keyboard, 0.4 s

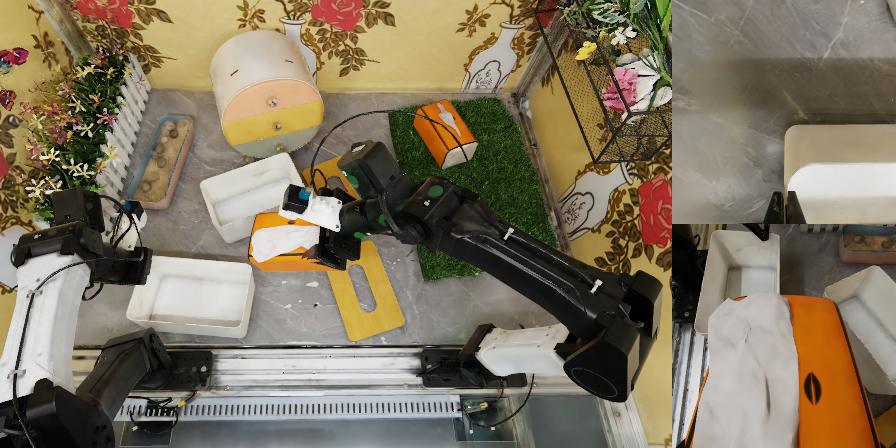R -35 604 287, -73 68 6, 7 -1 100, 78. L -362 731 273, 2 97 23, 100 -1 -7, 2. Camera 846, 2 89 46, 100 -2 0

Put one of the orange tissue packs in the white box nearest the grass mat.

R> a1 x20 L> d53 w17 e1 x2
